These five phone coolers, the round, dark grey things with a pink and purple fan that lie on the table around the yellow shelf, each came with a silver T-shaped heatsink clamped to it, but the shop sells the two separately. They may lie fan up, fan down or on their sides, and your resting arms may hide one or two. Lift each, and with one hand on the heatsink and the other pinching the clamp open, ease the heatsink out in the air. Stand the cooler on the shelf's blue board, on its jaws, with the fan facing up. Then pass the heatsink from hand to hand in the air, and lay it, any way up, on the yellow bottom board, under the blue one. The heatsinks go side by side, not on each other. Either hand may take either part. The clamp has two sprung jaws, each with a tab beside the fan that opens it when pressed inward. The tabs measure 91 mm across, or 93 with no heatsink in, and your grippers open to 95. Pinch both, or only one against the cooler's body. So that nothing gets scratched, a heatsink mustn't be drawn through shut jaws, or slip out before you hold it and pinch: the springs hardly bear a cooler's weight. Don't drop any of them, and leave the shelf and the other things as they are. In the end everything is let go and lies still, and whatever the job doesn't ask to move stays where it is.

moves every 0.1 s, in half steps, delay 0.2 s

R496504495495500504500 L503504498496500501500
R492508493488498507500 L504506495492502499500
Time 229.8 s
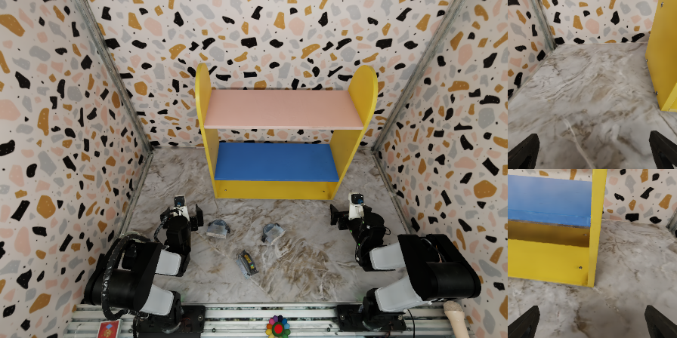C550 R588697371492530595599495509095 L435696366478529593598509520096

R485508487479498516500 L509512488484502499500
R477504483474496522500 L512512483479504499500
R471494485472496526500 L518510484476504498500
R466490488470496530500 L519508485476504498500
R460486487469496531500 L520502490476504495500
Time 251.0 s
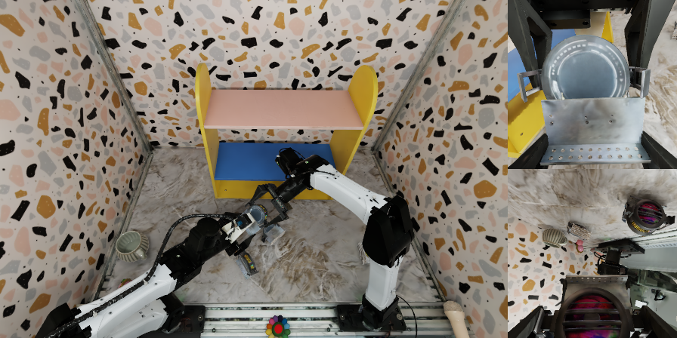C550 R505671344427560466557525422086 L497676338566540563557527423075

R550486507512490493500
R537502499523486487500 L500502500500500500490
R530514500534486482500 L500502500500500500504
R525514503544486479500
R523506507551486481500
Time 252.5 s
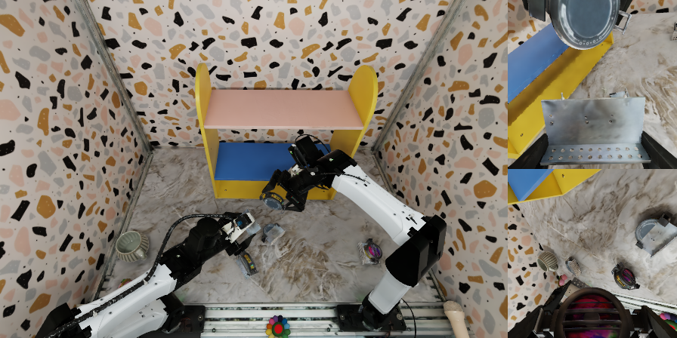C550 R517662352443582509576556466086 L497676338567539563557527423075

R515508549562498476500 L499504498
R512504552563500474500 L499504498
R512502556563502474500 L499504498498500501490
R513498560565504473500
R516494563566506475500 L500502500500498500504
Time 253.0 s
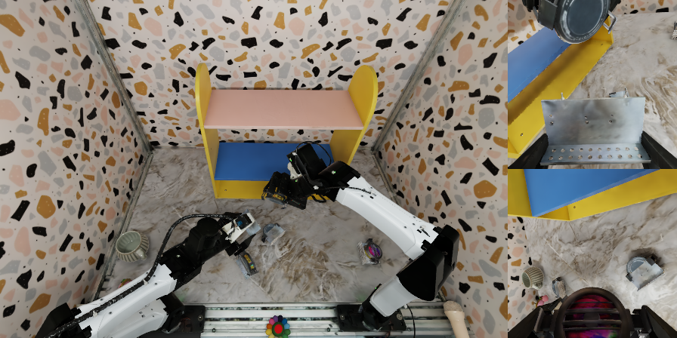C550 R519662357452581533583554489086 L497676338566540563557527423075

R517490565566510475500
R515486566567512476500
R515480569567514476500
R517478572567518476500
R519474574567520476500 L498500501500500500490
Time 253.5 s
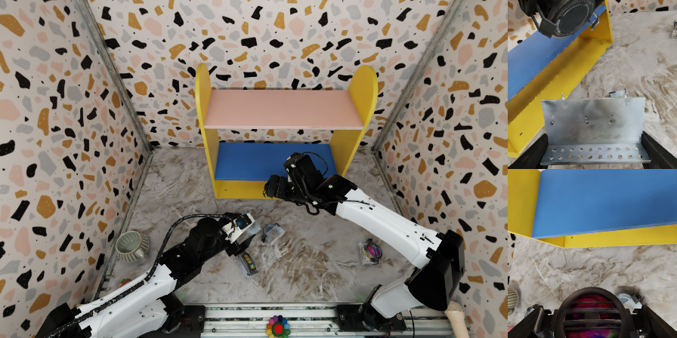C550 R520662364463572558590542505086 L497676338566540563557527423075

R521470574567524476500
R521468574567528476500 L498500501500500500504
R523468576566532478500
R524474577563536477500
R525486579559540478500
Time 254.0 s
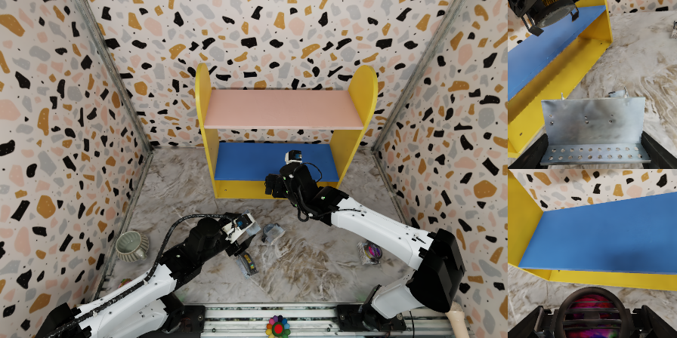C550 R522660374476553581596526512086 L497676338566540563557527423075

R528492579555542476500
R523500583547538479500 L500500500500500500490
R521504587539536483500 L500500500500500500504
R519508594529528488500
R519502601521522494500
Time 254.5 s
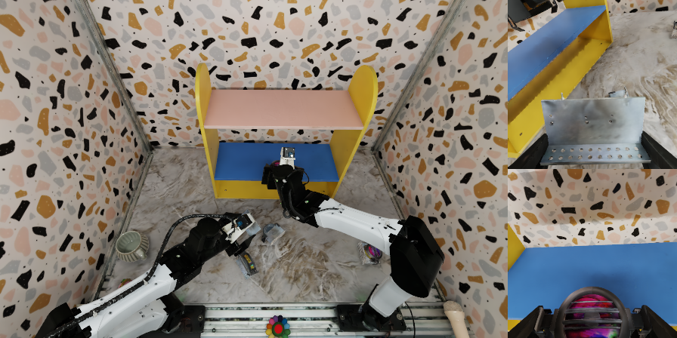C550 R523659387493530595599510504086 L497676338566540563557527423075

R519484591518518501500 L500500500500500500490
R514480588515514503500
R507490588512508503500 L500500500500500500504
R503504583508506501500
R505516586506506501500
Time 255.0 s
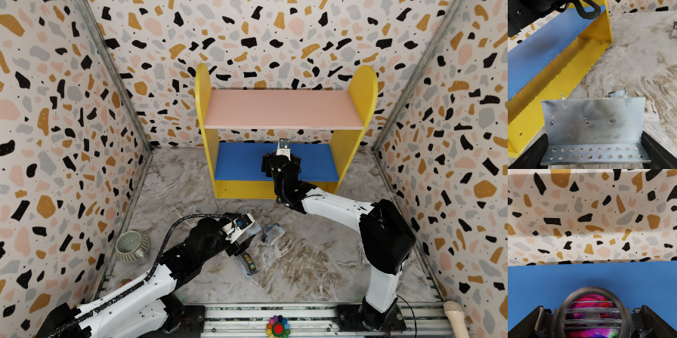C550 R525661404503523597600504496086 L497676338566540563557527423075

R505518589504506499500
R503516583506506501500
R504524575502504499500 L500500500500500500490
R504536565 L500500500500500500504
R502534546
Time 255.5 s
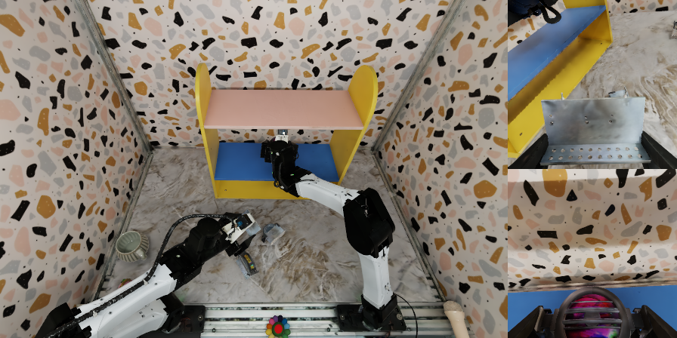C550 R525661420503521598600505496086 L497676338566540563557527423075

R503546530498502497500
R502552516495500496500 L500500500500500500490
R502546513
R505550514496502495500 L500500500500500500504
R507552512496504495500
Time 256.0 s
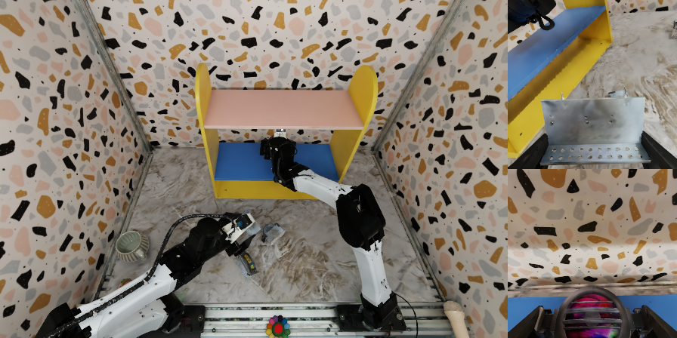C550 R524665426500523597600504499086 L497676338566540563557527423075

R508552514496504495500
R510552513496506495500 L500500500500500500490
R511548512496506495500 L500500500500500500504
R511546512496506495500
R511544512496506495500
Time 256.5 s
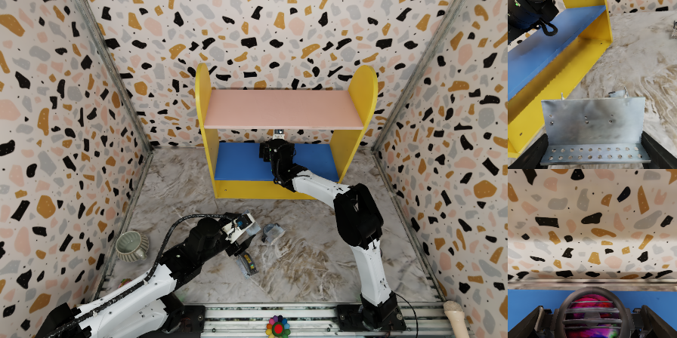C550 R523669426498526597600502501086 L497676338566540563557527423075

R511542512498506497500 L500500500500500500490
R511538512498506497500
R513532510499508498500 L500500500500500500504
R513528510500508497500
R513526510502508499500
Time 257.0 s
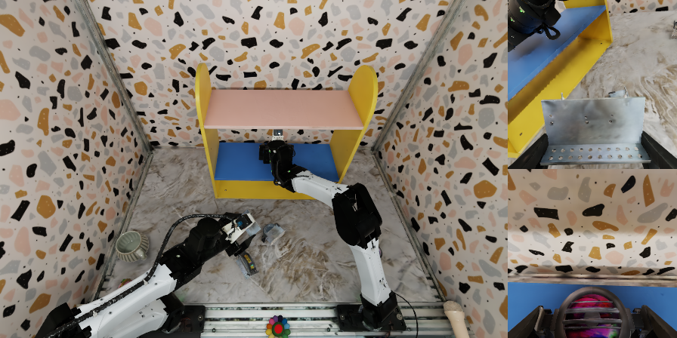C550 R522672426497529596600501502086 L497676338566540563557527423075

R513524510502508499500
R513520510503508500500
R510508507506508501500
R508498504506506501500
R507498502 L500500500500500500490
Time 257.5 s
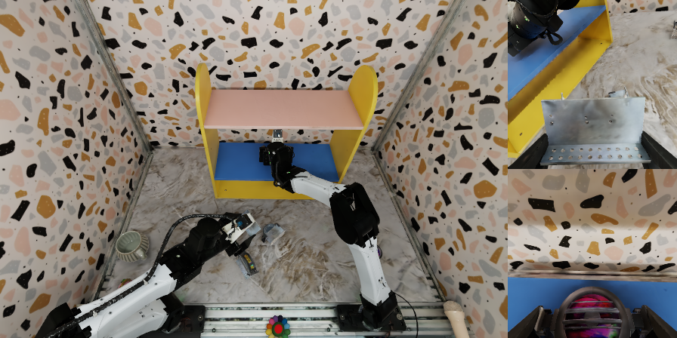C550 R523676427499530595600500501086 L497676338566540563557527423075

hold
L500500500500500500504
hold
R500504497
R500506497
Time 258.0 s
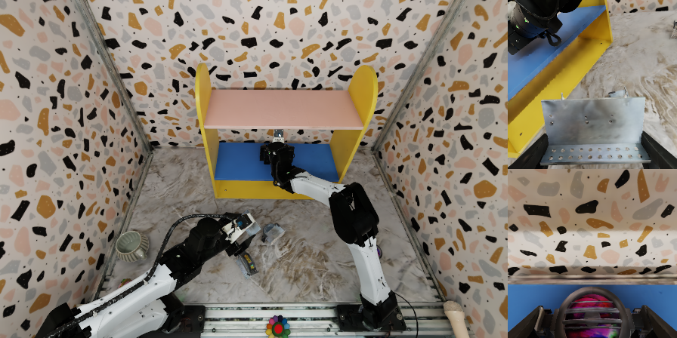C550 R524675428501527596600501499086 L497676338566540563557527423075

R500506497 L500500500500500500490
R500506497 L500500500500500500504
R499504498
hold
L500500500500500500490
L500500500500500500504
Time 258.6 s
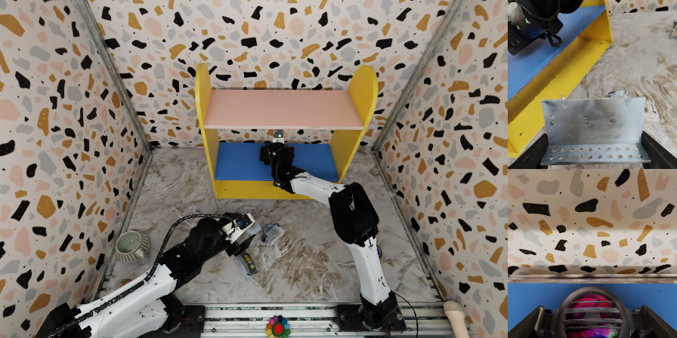C550 R524676428501527596600500499086 L497676338566540563557527423075

R499500498498500501514
R499500498498500501509
R499500498498500501507 L500500500500500500490
L500500500500500500504
hold
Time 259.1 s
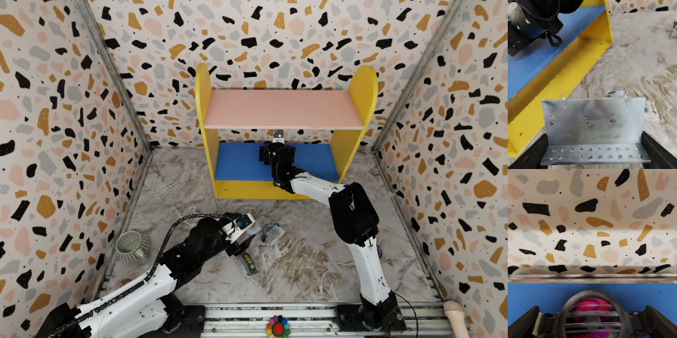C550 R524676428501527596600500499094 L497676338566540563557527423075

hold
L500500500500500500490
R499498498 L500500500500500500504
R500488493
R499480488
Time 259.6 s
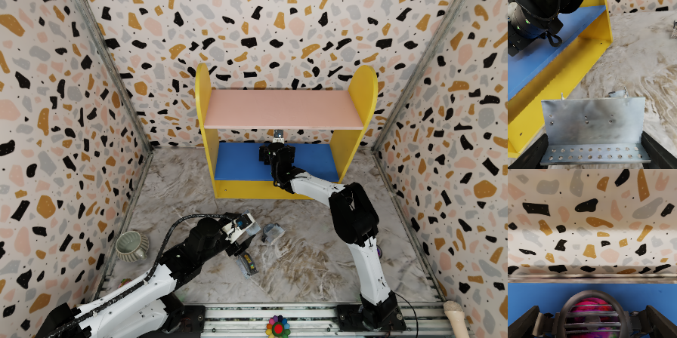C550 R524676428501528596600500499094 L497676338566540563557527423075

R499468473 L500500500500500500490
R501454462
R504450436 L500500500500500500504
R500446414
R497456420
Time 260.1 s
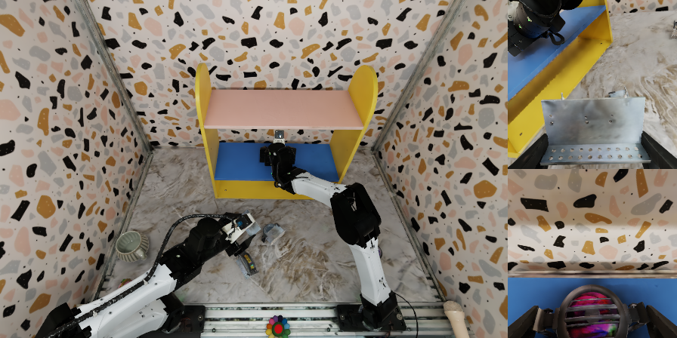C550 R525675425502530595600500498094 L497676338566540563557527423075

R497460420 L500496503499502498500
R501466419507502502500 L500492503498504497500
R507472420504504502500 L500490503498506497500
R504464416505504504500 L502476506494514492490
R503458415508504507500 L507460510490520487490
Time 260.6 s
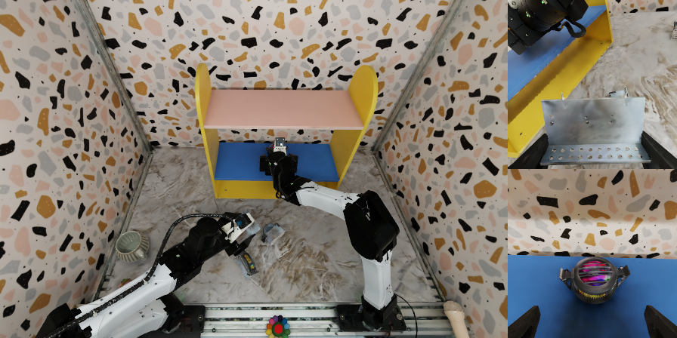C550 R524672409501531595600498500094 L497676338567540563557526422075

R507464417506504505500 L510450510489524483504
R511470416504502509500 L519434518491526479500
R516476415501500514500 L520432523490528477500
R519480413498498517500 L520432530490526477500
R522480410495496519460 L527436535491526474500
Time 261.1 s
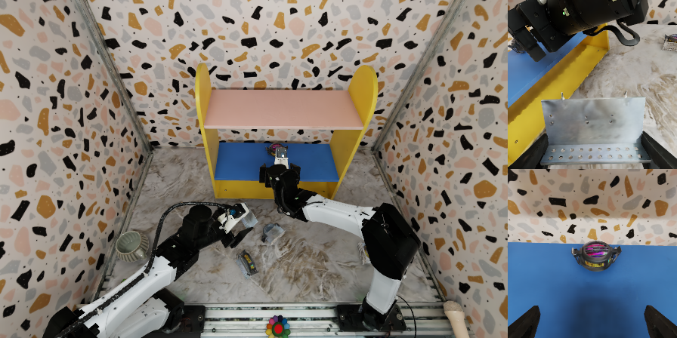C550 R524667393499530595600501501094 L496671343573538556554517418075

R525486408491494522460 L535442536491528472500
R529494405489492521464 L539444541490526470500
R519502433489494516484 L530446530496520475500
R515504433488492514492 L539446531499520473490
R514510426488490514500 L548452536499520473504
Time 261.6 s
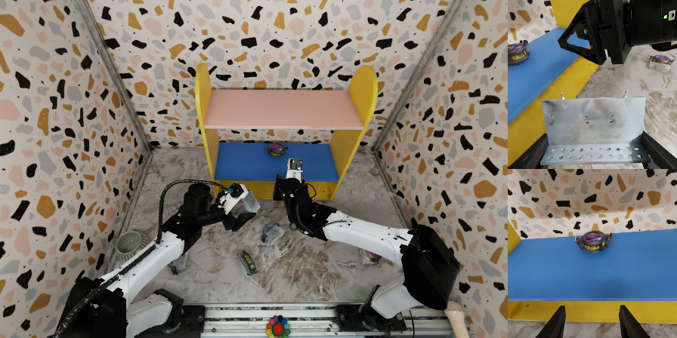C550 R529662377492531595599514504045 L499666352583534545547503412075

R521514409484486515500 L558462549495522471500
R515508431488490511500 L542464536497516477500
R509500443492490513500 L550468532500518477490
R504506446493488510500 L563474533499520476490
R505512441492486509500 L571484541497520477504
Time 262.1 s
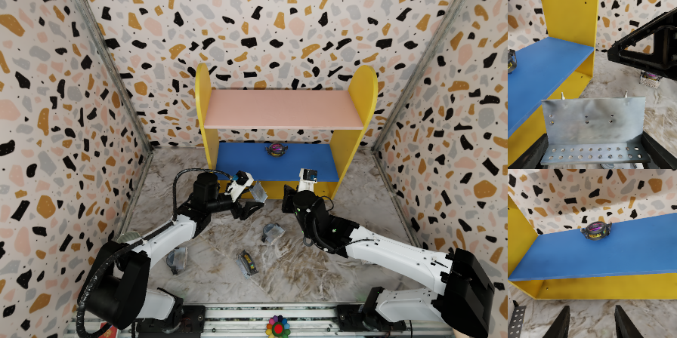C550 R532659364483533593596526508041 L506666359589527536540492409075

R504508462493490508500 L574498534494520479500
R499512486495492504500 L567494525497518480500
R496524501494494499500 L559488521499516483500
R495528506495496496500 L551488517501514484500
R495526506 L542486516502512486490
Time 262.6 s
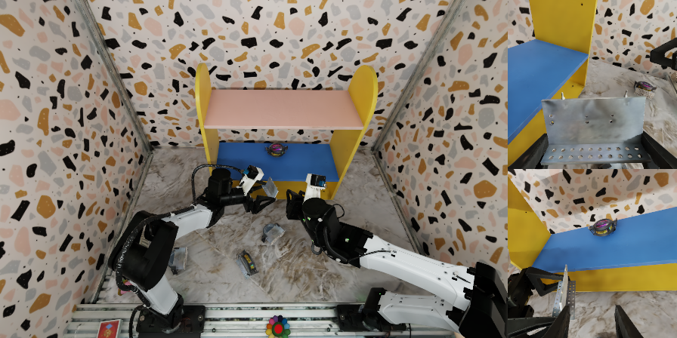C550 R533657357476532592593533513041 L517671367594521528531482407075

R495524506 L531482511502510489490
R495518506 L527484509503508490504
R496518508 L526484505503508490500
R497518510 L528488507502508493500
R497518510 L526494505501508494500
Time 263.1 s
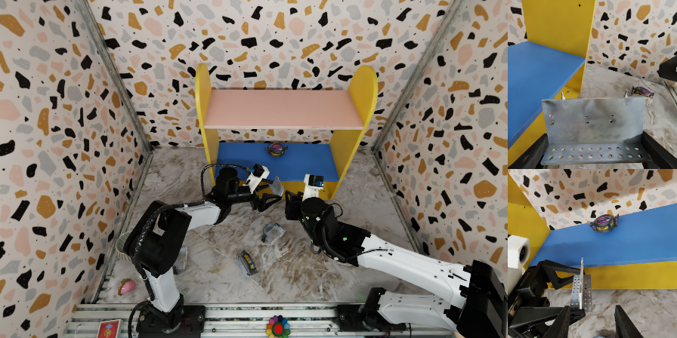C550 R532659358475534591594533513041 L523672369596517524527479406075

R496516508 L526492508501508494500
R496518508 L525492506502508493500
R495516506 L522492506502508493500
R496516505 L517488502502508493500
R495514504 L514484502504508495500
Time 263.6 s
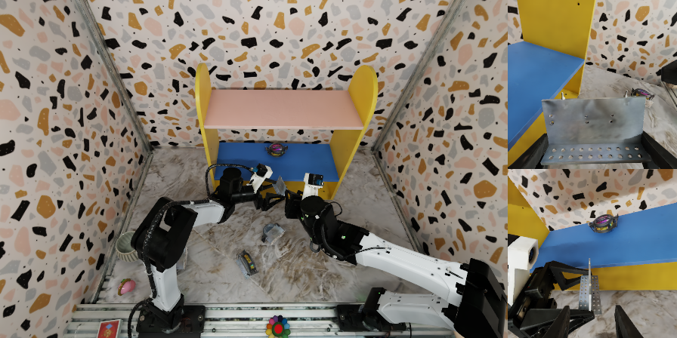C550 R532659359476534591593534513041 L526674370596515523526478406075

R497514502 L511482502504506495500
R497514502 L511484502502506496490
R497514502 L511486502502506496504
R498514501 L510488500502504496500
R500510500 L506494498
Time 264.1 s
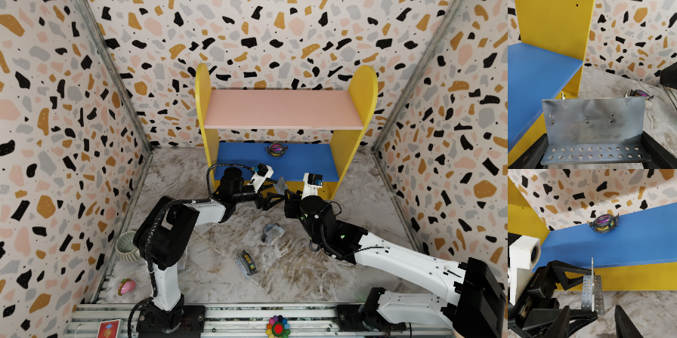C550 R532660360475534591593534513041 L527673371597514521524478406075

hold
L500502500500502500490
hold
L500502503498500501504
hold
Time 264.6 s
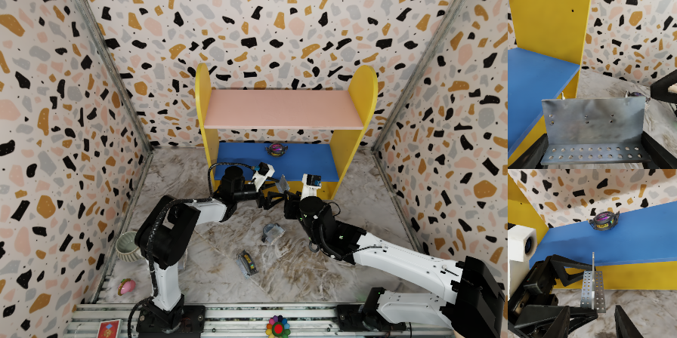C550 R531661360475535590594532514041 L528672370597512519522478405075

hold
hold
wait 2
R494498509 L499502498498500501490
R489496521500500503500 L499502498498500501504
R489494518
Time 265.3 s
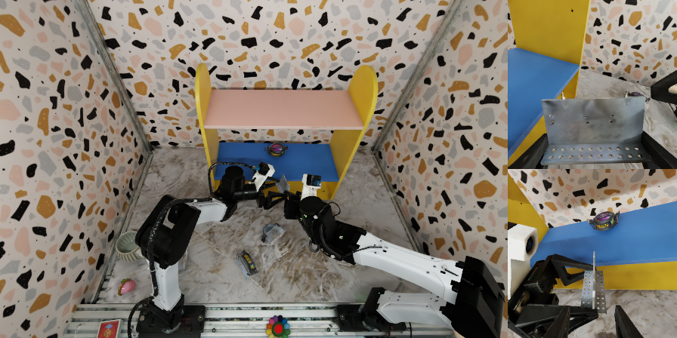C550 R532661360475535590594532514041 L528672371597512519521478405075

R487488522
R484476522505500506500
R484474525505500506500 L500498500502500499490
R482474526505500506500
R484470522506498508500 L500498500502500499504
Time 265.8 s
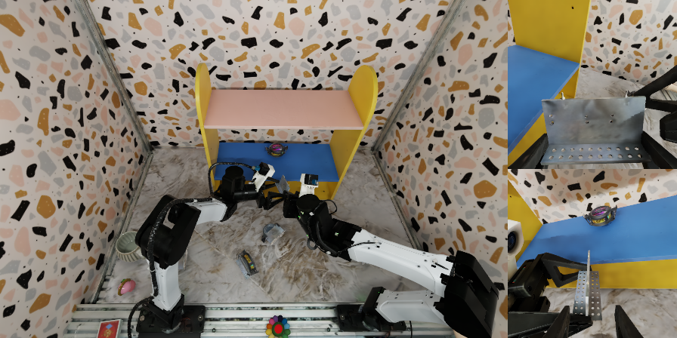C550 R531666363477538590594531512041 L528673371597513519522477405075

R487472520505500506500
R491478517504500505500
R491480514
R491480512
R489478508
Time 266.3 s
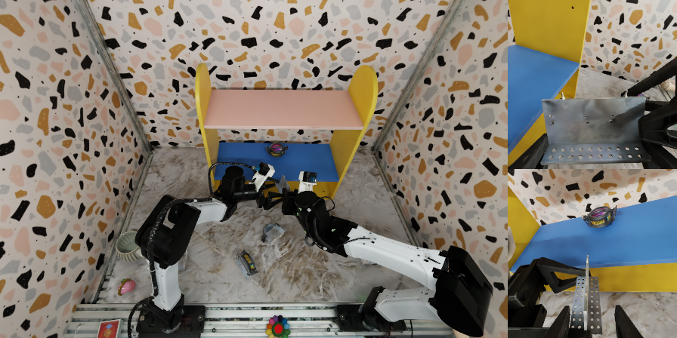C550 R531666366477538590594531511041 L528673371597513519522477405075

R488478507 L500498500503500500490
R489478506
R491480504 L500498500500500500504
R495484504
R497490502
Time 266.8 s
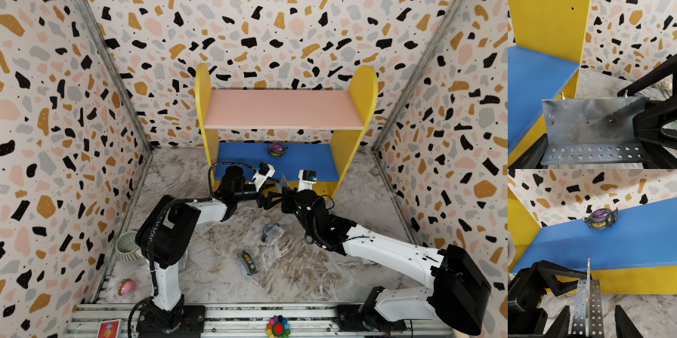C550 R531665367477537590594532511041 L528672371597513519522477405075

hold
hold
hold
R502502499499500498460 L500500500500500500490
R502502499499500498460 L500500500500500500504
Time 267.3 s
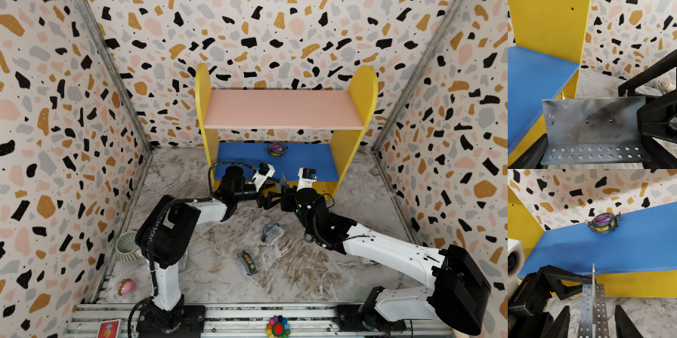C550 R530663367476536590594533512041 L528672371597513519522477405075

R500502500499500498482
hold
L500500500500498500490
hold
L500500500500498500504
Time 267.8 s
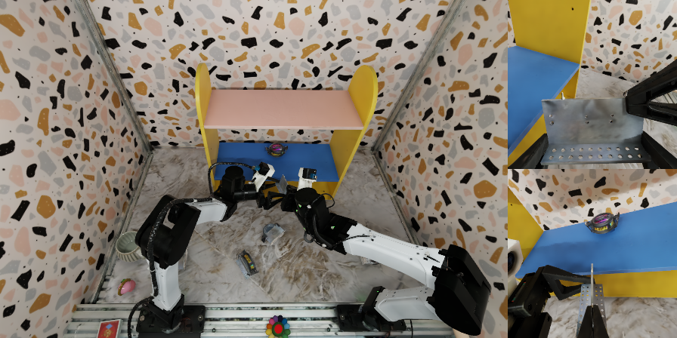C550 R530663367477536590594532511002 L528672371597513519522477405075

hold
hold
hold
L498500501501498502514
L498500501501500502513
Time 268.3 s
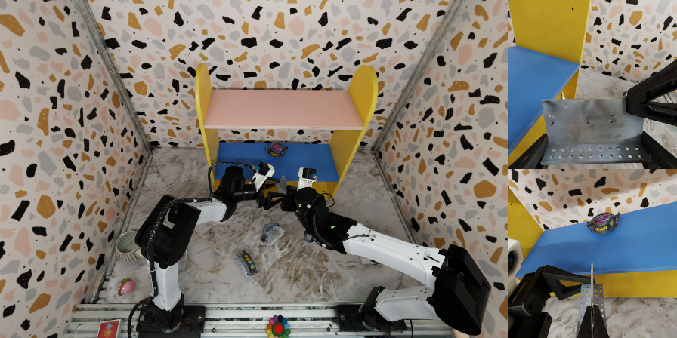C550 R530663367477536590594532511002 L528672371597513519522477405075

L499500498501500502510
R503498500
R504496499
R504496499
R504496499 L489498496
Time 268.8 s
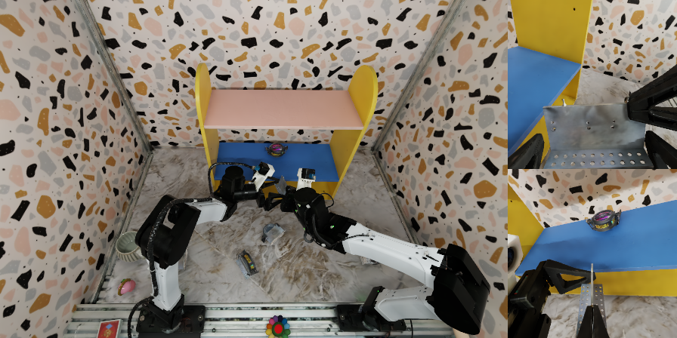C550 R530664367476537590594532512002 L528672371597513520522478405088

R504496499 L478498494
R504496499 L458498487
R504496499 L438502482
R510500497506504501499 L445524481484498509500
R515506493509506498499 L463540481473494518500
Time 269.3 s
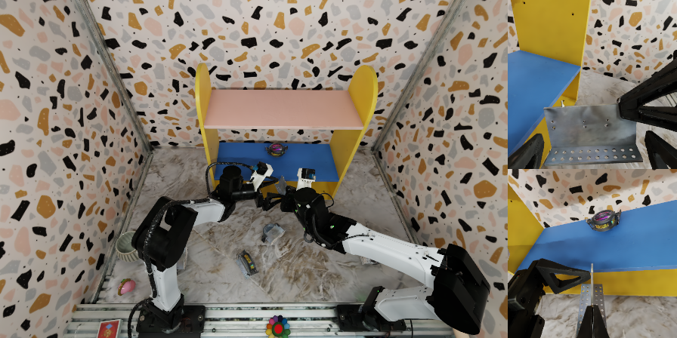C550 R530664367476537590594532512002 L525670370597512521523480405088

R528518487516508495499 L494562472462492526507
R540530480524510492499 L507580470455488534507
R544548479526510488499 L515592461454488542500
R545550483528510487499 L515592453455488547500
R545546496529510488499 L505582451460488550500
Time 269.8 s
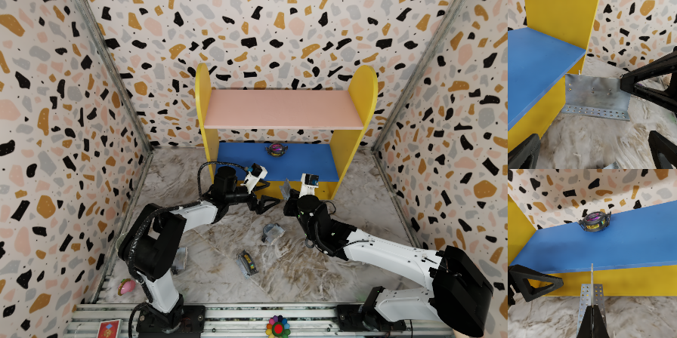C550 R534669365481532593595528510002 L521675367594525523530470409094

R542546506526508488499 L498568451466488551500
R541548517523508487499 L489562446470490553500
R540544523523508487499 L481562439471492555500
R540538530523510487499 L469560433472494556500
R538536534522508489499 L461556429475494557500
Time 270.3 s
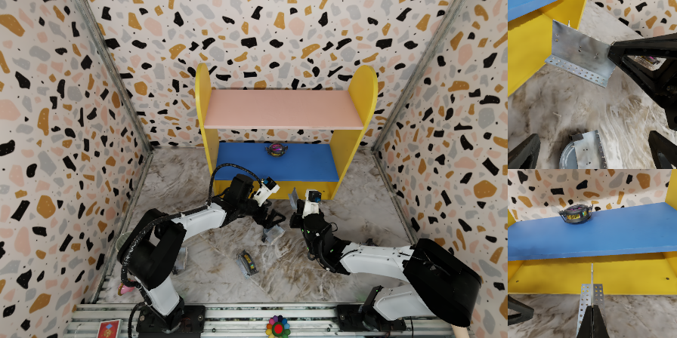C550 R542681365488523597598516508002 L523688356581555518544463418094

R539538541520508487499 L453548428479498559500
R538542544518508487499 L447542427481500557500
R525530529514502489499 L454530447485500547500
R514526535510498493499 L449526446487500545500
R506520548509496496499 L445522444487502545500
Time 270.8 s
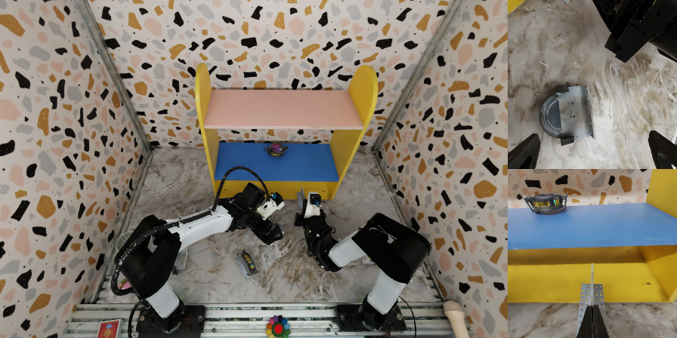C550 R551694373499517598600504501002 L519696343560579511554470422094

R504524548506496498499 L450516448489502541500
R498530557503494498499 L441510442488504544500
R493526563502492499499 L432508436489506551500
R492516552503494500499 L441506449490506540500
R494520548 L437502447491506542500
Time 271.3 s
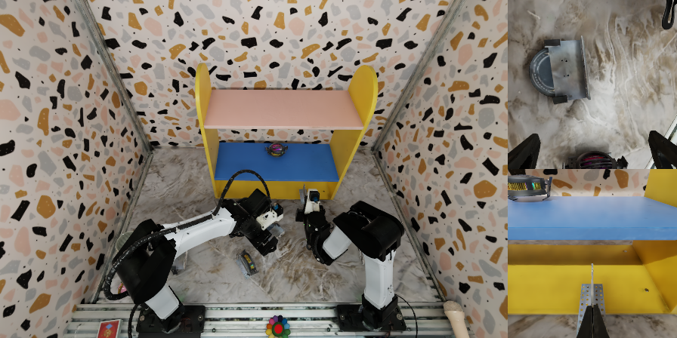C550 R554700383501515599600501498002 L512698334540591506558480421094

R495526539499494498499 L434500450491506542500
R495528539 L436498453491506542500
R500530530 L443494455493508538500
R498532517498496497499 L447494463494506535500
R494534509498496497499 L449494466493506530500
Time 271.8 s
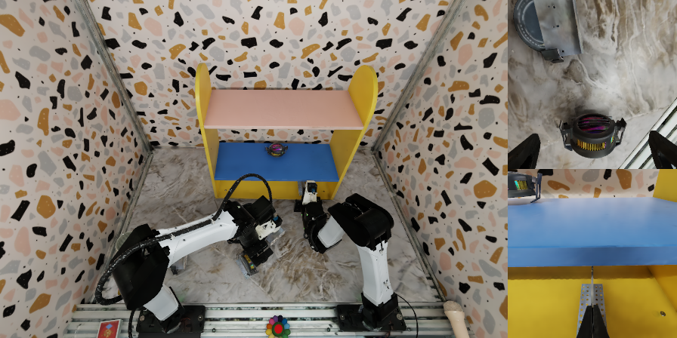C550 R554702393502513599600502498002 L504698326521598503557490418094

R496530508 L455492471493504528500
R498520507 L459494473494504525500
R499512506 L466494478495502519500
R498512504 L466494478495502519500
R498514504 L467494480495502519500
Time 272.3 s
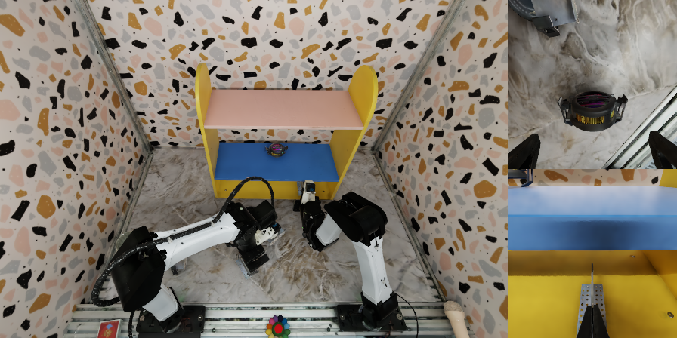C550 R554706395502515599600500498002 L499696321510600501554496416094

R498516504500496500499 L467494477495502519500
R500516503 L469496479495502519500
R498514501 L474496482495502516500
R497512500 L476498485494500515500
R497510500 L479498489494500512500
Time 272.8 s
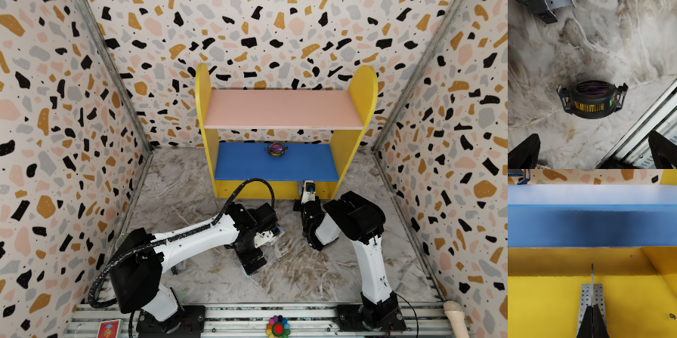C550 R554707396502514599600501498002 L497696319505600501552499415094

R497510500 L482498489494498512500
R497510500 L482498489494498512500
R497508500 L483498491494498512500
R497506500 L483502491494498509500
R499504498 L487504492496498508500
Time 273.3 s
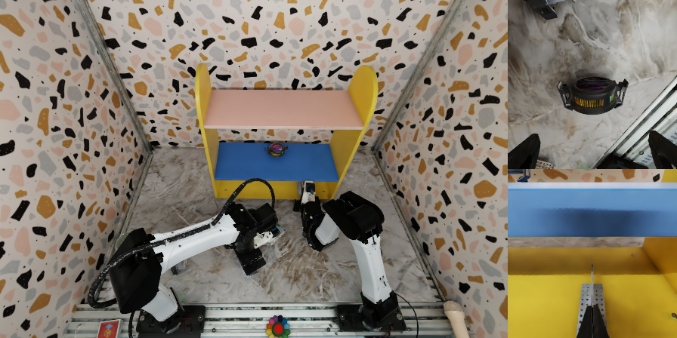C550 R554707396501514599600501498002 L496695319503600501551499414094

R499504498 L491506494496498505500
R502504499 L495506496
R502504499 L499506498
R502504499 L500506500
R502504499 L500506500
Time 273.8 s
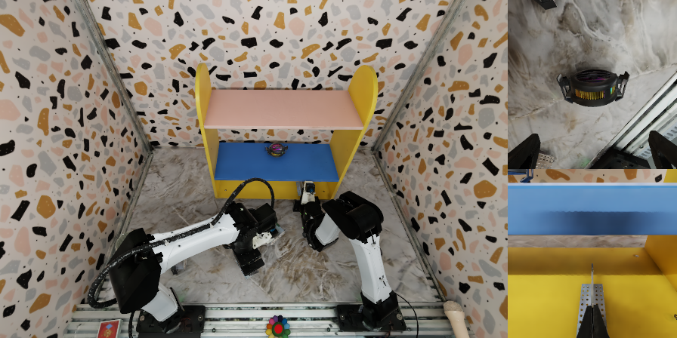C550 R554708396500514599600501500002 L494694318500600500551500414094

R502504499 L500506500
R502504499
R502504499
R502504499
R502504499 L499504498
R502504499 L499504498
R502504499 L499502498
R502504499
R502504499
R502504499
hold
R502504499
R502504499497500500525
R502504499497500500525
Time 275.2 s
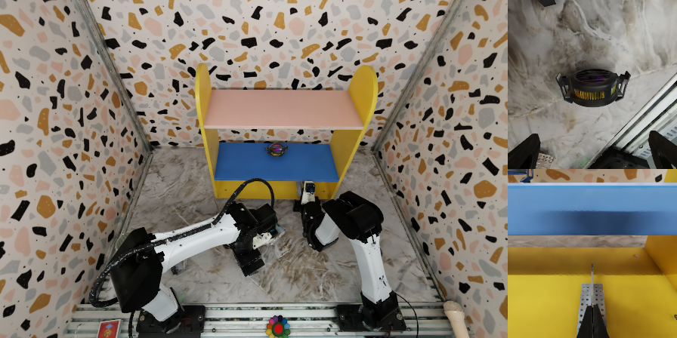C550 R554708396500514599600501500002 L494695318500600499552500415094

R502502499499500498517
R499500498
hold
hold
R499496488 L504516502501498502500
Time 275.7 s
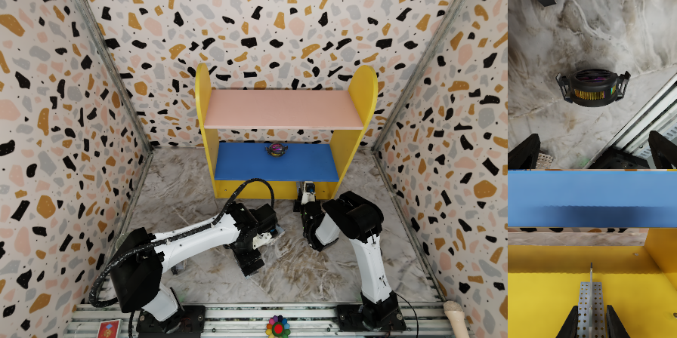C550 R554708396501515599600500499026 L494695318500600499552500415094

R498494481 L509532506
R500486460 L510550507501496502500
R500470447 L514558509506496501500
R494446439508502504500 L513552510506498498500
R490422447513502508500 L514540512508500497500
R491414459516504511500 L512528513506500495500
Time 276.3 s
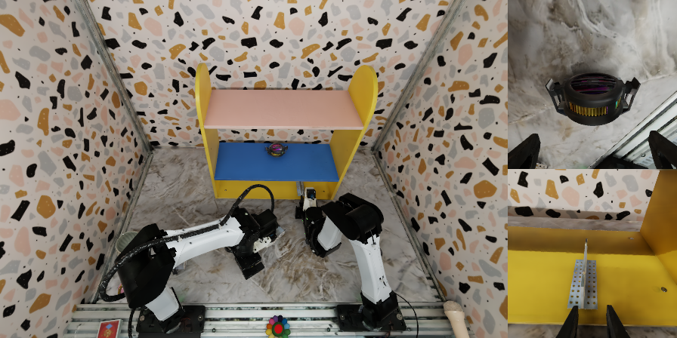C550 R556713389501521598600496500026 L494703317496600497554500416094

R497428467514504509500 L511520512506500495500
R499446473512504509500 L508516511505500496500
R501460474508504507500 L506516508
R499460478509504508500 L506518508
R497456482509502508500 L504518505
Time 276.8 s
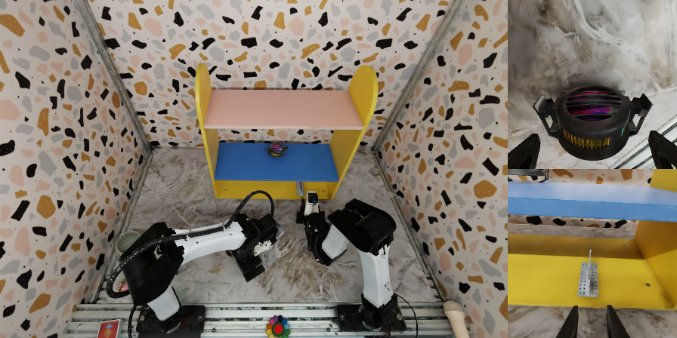C550 R555705381501518598600496500026 L495709318497600498554500416094

R498458484507502510500 L503516508
R498462484507502510500 L503514508
R497468482506502508500 L505514506
R496476488505502506500 L504510505
R497478492505502506500 L504504505502502499500
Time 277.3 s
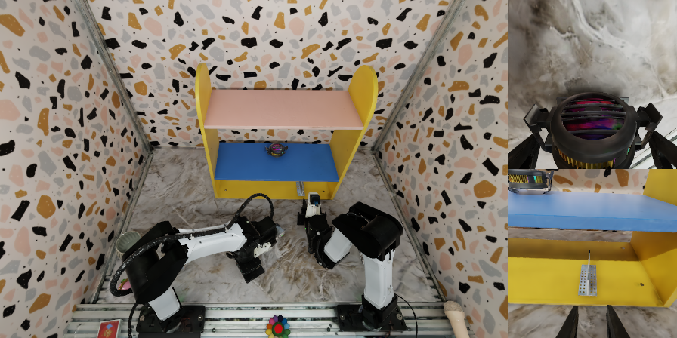C550 R555701378501516599600497499026 L494712317497600499554500416094

R499478496505502506500 L504500505
R498478497505502506500 L504500505
R498478497505502506500 L504500505
R498478497505502506500 L504500505
R498480497503500508500 L502500503
